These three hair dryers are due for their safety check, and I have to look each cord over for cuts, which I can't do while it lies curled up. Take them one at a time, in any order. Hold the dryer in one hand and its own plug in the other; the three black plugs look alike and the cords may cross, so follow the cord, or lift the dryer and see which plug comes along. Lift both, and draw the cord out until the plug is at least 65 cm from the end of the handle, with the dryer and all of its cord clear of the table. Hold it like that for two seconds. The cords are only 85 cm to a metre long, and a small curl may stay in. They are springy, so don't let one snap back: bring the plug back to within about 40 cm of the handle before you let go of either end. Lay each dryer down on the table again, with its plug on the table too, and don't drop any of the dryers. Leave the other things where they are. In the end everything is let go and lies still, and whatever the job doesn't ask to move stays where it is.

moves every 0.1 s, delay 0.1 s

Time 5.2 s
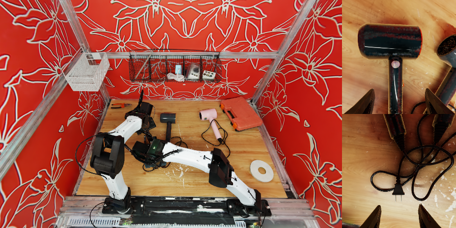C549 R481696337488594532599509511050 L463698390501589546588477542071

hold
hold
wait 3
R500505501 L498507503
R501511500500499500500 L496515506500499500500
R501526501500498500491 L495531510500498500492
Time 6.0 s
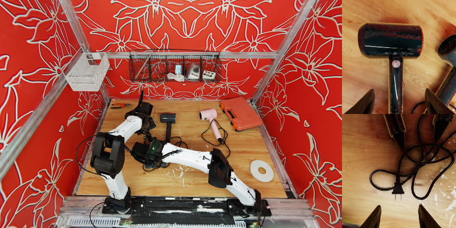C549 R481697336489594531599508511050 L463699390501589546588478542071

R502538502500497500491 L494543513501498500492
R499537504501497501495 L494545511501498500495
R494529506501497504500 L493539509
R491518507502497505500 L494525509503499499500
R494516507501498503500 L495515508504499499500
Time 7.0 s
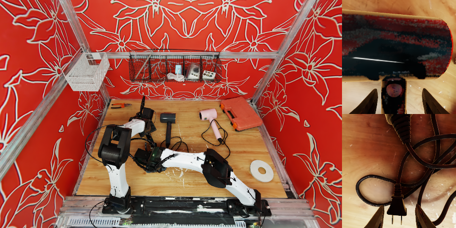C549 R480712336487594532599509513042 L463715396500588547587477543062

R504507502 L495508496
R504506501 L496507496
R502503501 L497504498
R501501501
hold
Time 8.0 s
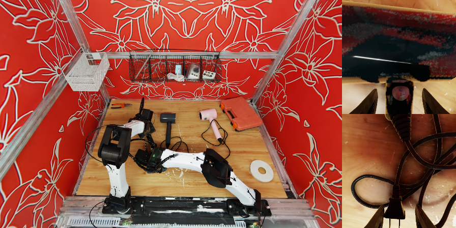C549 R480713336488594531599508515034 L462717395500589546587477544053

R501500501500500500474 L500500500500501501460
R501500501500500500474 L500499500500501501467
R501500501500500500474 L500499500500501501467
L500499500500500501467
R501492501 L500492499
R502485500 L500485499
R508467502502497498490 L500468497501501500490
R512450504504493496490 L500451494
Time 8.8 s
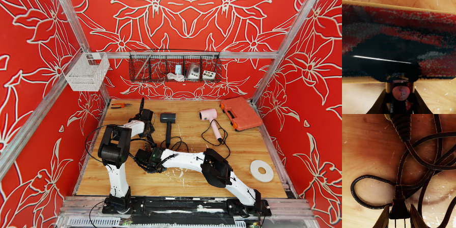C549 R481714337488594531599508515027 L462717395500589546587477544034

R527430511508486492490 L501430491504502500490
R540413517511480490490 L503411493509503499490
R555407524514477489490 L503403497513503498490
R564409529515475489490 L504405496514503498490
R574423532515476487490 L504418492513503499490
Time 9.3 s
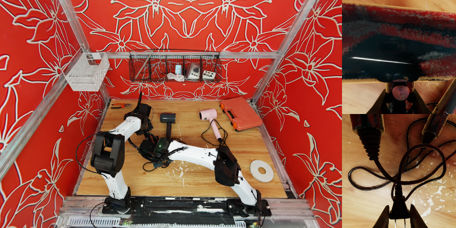C549 R492694341492594534594496533027 L461699389501589545588478542034

R578435533514476485490 L504430486510503499490
R579444534514477485490 L503437484509503500490
R579446535515478485490 L502436485509503500490
R581447536515478486490 L502436485511503500490
R582446539517479487490 L501437482511503500490
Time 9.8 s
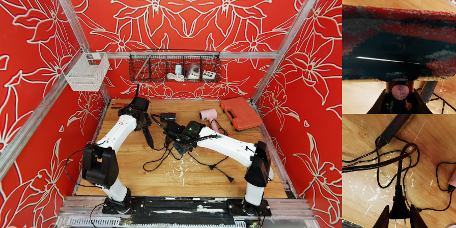C549 R520675352496592540579479557027 L463681384504587549589474538034

R581448539517479487490 L501439481511504500490
R575452536516478488490 L501439483512503500490
R571455535515477488490 L501440484512503499490
R571457536515477488490 L501442483512503500490
R569458535513478491490 L501443481512503500490
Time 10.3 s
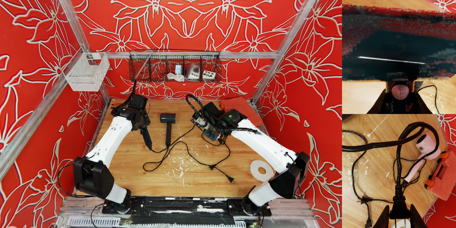C549 R554661366500587549562461568027 L463668376506585552590473533034

R566458534511479493490 L501443481512502499490
R555461531510483496490 L500445483511501499490
R546460529509486499490 L498448484510500500490
R529461524510488501490 L498456487509499500490
R517467520508490502490 L497462490509498500490
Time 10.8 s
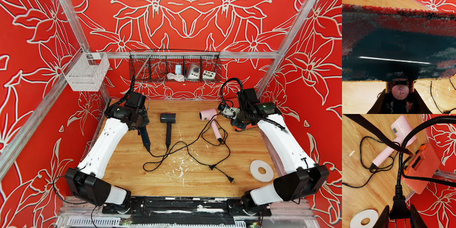C549 R586650378502584554550452573027 L465657369508584553592472529034

R502479511506491502490 L497466494510498499490
R495484506505493502490 L497468498511497498490
R491485503505495502490 L497468501512497498490
R493485503505497502490 L498467502513497497490
R494485503505498503490 L498467503513497497490
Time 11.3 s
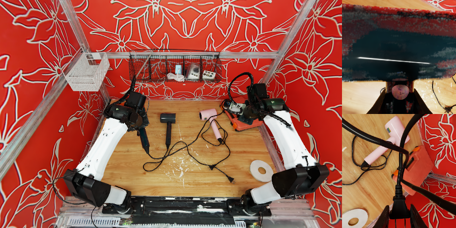C549 R588649380499584554545452575027 L464657367507585551592474529034

R493485503505498503490 L498467503513497497490
R494486503505498502490 L498470503512498498490
R496489502504499502490 L499480504508498498490
R498493501 L500492505504499499490
R499494501 L502500506
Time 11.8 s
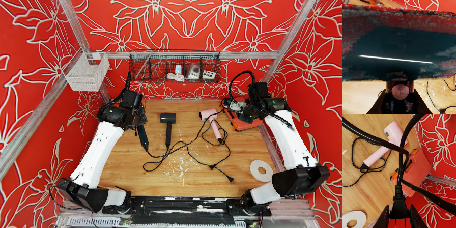C549 R587646381496583556545451575027 L463648366508579560591470528034

R499495501 L502503505
R500495501 L502503504
R500496500 L502504504
R500496500 L501504503
R500497499 L501503502
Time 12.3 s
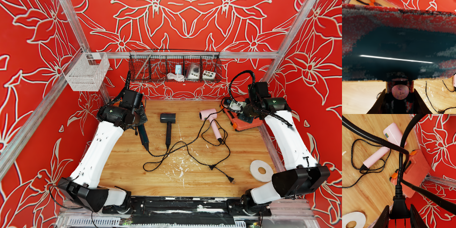C549 R587646381496582557545450574027 L464648367508579561591469528034

R501498499 L501502500
hold
hold
hold
hold
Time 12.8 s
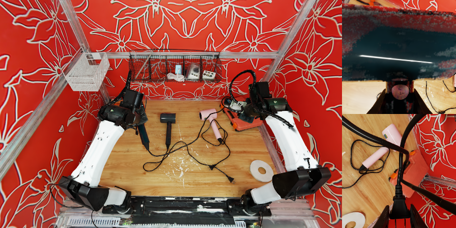C549 R587645381496581558545449574027 L464648368508579561591469528034

hold
R508500500 L492499499
R516498500 L484498499
R530494500 L470494499
R541491500 L459490498
R546490499499497498490 L455486495501503501490
R546494499497496498490 L456483493501506501490
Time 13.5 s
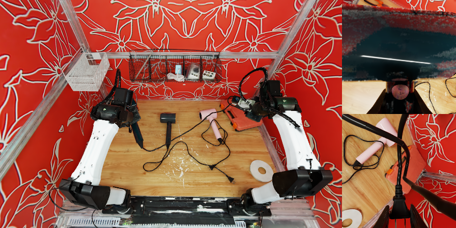C549 R599640381497579561548448570027 L451648370505579561588468534034

R540499499496495498490 L463483491501508501490
R534506500494495499490 L470485490500509501490
R522510499493494500490 L482489493500510500490
R516510499493494501490 L489493495499510499490
R507510499494494501490 L498498497498509499490
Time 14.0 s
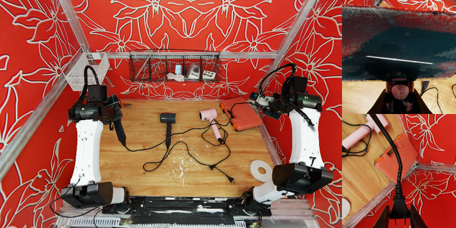C549 R614636381499579562547446569027 L436643369503578562589469534034

R502512499494495501490 L502500497498507499490
R499513499494496501490 L506499497499506499490
R499513500494497501490 L505497497500505499490
R500513500495498501490 L505497498500504499490
R500513501495498501490 L505497498500504498490
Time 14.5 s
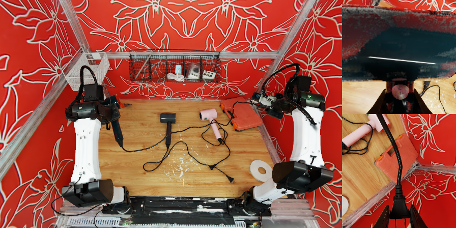C549 R615636381497579561545447572027 L435643369506579561590470531034

R500511500495499501490 L504497498500503498490
R500509499496499501490 L503499499
R500505499
hold
hold
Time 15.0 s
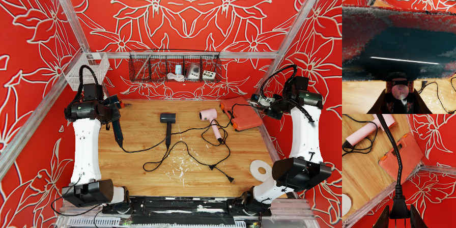C549 R615639381495582557545451575027 L436642368509579561591468528034

hold
hold
hold
hold
hold
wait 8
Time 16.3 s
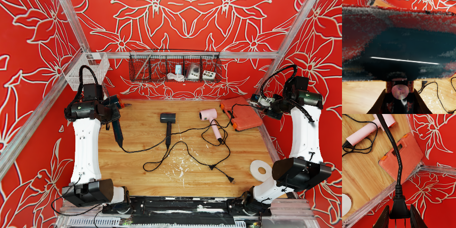C549 R615639381495582557544451575027 L436642368509579561591468528034

hold
hold
hold
hold
hold
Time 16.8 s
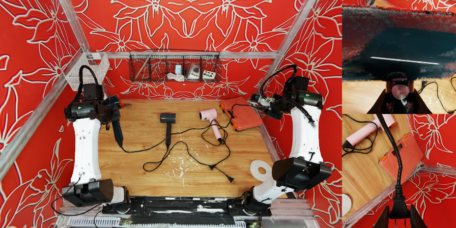C549 R615639381495582557544451575027 L436642368509579561591468528034

hold
hold
hold
hold
hold
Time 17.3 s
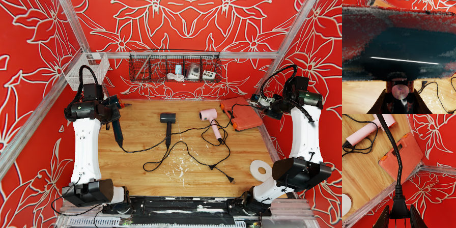C549 R615639381495582557544451575027 L436642368509579561591468528034

hold
hold
hold
hold
hold
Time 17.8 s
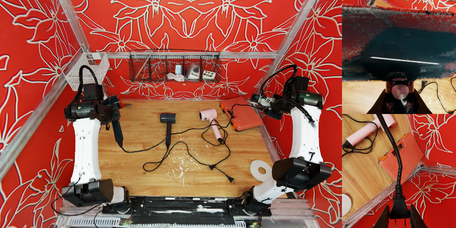C549 R615639381495582557544451575027 L436642368509579561590468528034

hold
hold
R492500500
R483500499
R465500498 L499500500
R450502498
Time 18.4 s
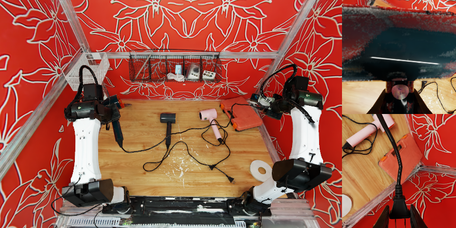C549 R611637381495581559544449574027 L436642368509579561590468528034

R434505497499502501490 L498501500
R428507497498504501490 L498502501
R425509497497506502490 L498503501500498500490
R425509498497508503490 L498503502499496500490
R427510499496510504490 L498505502499494500490
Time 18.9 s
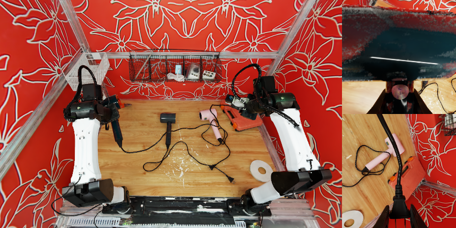C549 R581636379488580558540450577027 L435642368508579561590468530034

R426511501496510505490 L497506503498492500490
R425514502495510506490 L497508504498491500490
R425515500495509506490 L497509505498491499490
R424515500496509507490 L496511506498490499490
R422516499496508508490 L495513506497489499490
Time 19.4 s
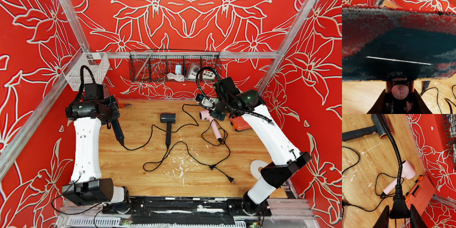C549 R547637378481580557546456577027 L433643369502580560587468539034

R421518499496508509490 L494515508496488499490
R420520499496507509490 L493517509496487499490
R420524499496506510490 L492520510496485500490
R419527498497506511490 L491521511496484500490
R420532497496505513490 L490526513496482500490
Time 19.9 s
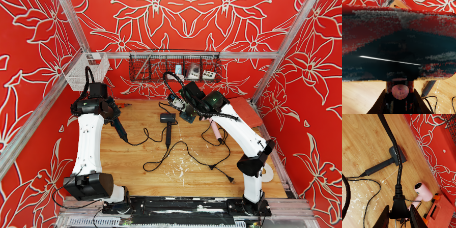C549 R513641377470578555553466578027 L431647373495582557580469552034

R418534499497504515490 L487530516495480500490
R423539500496503516490 L486536518495478500490
R425541501496502517490 L485539519495477500490
R434547500494501516490 L484543519495476500490
R439554498492500514490 L484545520495476501490
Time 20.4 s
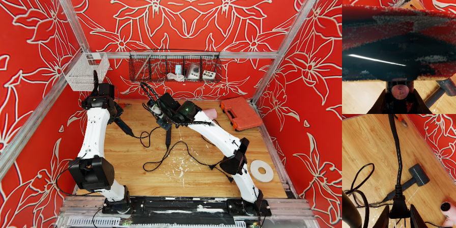C549 R485654375455573551560483578027 L427660383483586549563471572034

R449563497490499511490 L484549519495475501490
R454567496489499510490 L485552518495475501490
R463570494488498507490 L485554515494476502490
R468570493488498506490 L485555513494477502490
R475571492490499501490 L487555509495483503490
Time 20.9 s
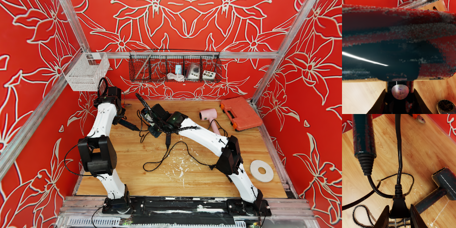C549 R474673375448574542562499579027 L422678393474588539542474587034

R480573492492499497490 L489556506496489503490
R485576492494499495490 L490556503497493504490
R489579489495499493490 L489556503497496505490
R493576489496499493490 L490551502497497505490
R494569491497499495490 L491547500497497505490
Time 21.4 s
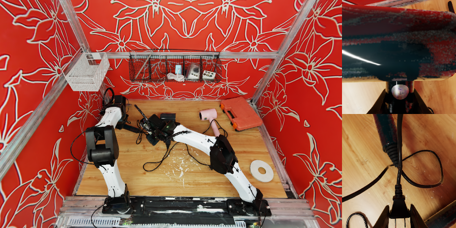C549 R470694373449579535562505579027 L421699398472589535534475591034

R495559493499499497490 L492538497497497505490
R495552494 L492533495497497505490
R495544494 L492527492497498505490
R495540494 L492524490496498505490
R496535494 L493520488495498504490
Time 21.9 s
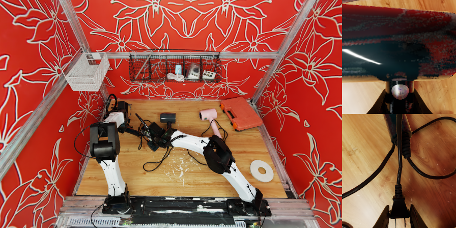C549 R470708372450580534562505578027 L420712402472588538533472590034

R497533493500499497490 L493517487494497504490
R498532493499499496490 L494515485493498504490
R499532492499499495490 L494514483493498504490
R500532491498499495490 L494513482492498504490
R500529491499499495490 L494513482492498504490
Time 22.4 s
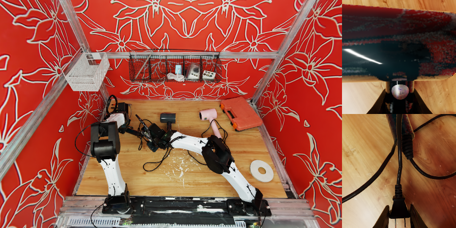C549 R469710373449579534562506579027 L420714403471587539533470590034

R500527492499499496490 L494512482492498504490
R500527492499499496490 L494512482492498504490
R500527492499499496490 L495511483492498503490
R501525492499499496490 L496508487493498502490
R502519494499500496490 L498505490495499502490
